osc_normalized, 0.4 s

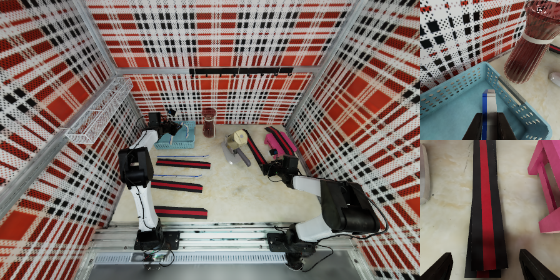R 386 -287 45, 72 21 -66, 28 -96 0, 76. L 599 270 163, 69 -54 -48, -59 -81 7, 15. Camera -43 58 798, 64 1 -77, 1 -100 0

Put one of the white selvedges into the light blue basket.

[0.000, 0.000, 0.000, 0.000, 0.000, 0.000, -0.74, 0.097, -0.005, 0.256, -0.036, -0.221, -0.005, 1.00]
